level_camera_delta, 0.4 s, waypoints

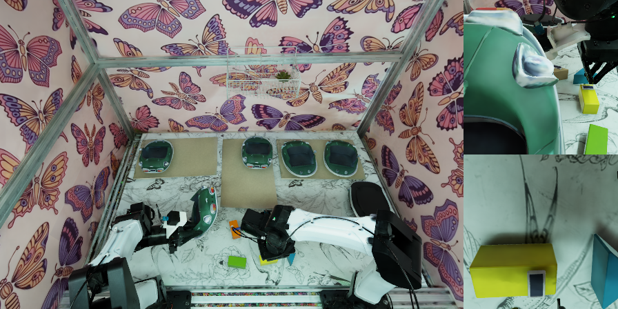R 124 817 248, 6 100 0, 98 -6 19, 24. L -118 722 293, 96 19 22, 22 0 -98, 19. Camera 883, -1 77 63, 100 2 0

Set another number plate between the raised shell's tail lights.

R499516504500501500501 L500500500500500500481
